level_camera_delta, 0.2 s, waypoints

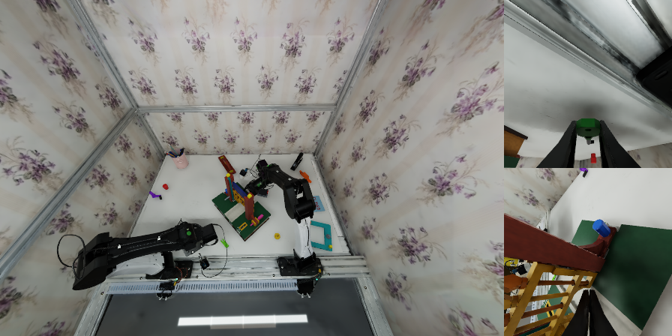R -49 777 468, -79 56 -24, 21 61 76, 0. L -269 841 227, -17 96 22, -81 -1 -58, 25. Camera 883, 0 76 65, 100 0 0

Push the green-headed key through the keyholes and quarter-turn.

L501494500500499499475
